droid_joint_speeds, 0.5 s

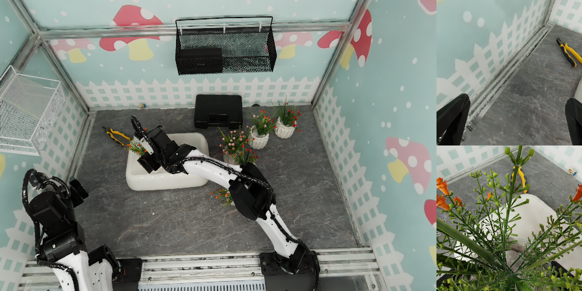R joints 53 129 109 -19 0 0, 380 190 153, 48 61 -63, 79 -61 0, 85. L joints 28 25 31 -26 -4 -1, 211 436 232, 77 52 -37, 56 -83 0, 91. Camera -133 -45 957, 56 -3 -83, -4 -100 1

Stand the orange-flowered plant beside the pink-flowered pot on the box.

[0.00, -0.03, -0.02, -0.02, 0.01, -0.01, 0.00, 0.00, 0.00, 0.00, 0.00, 0.00, 0.00, 0.00]
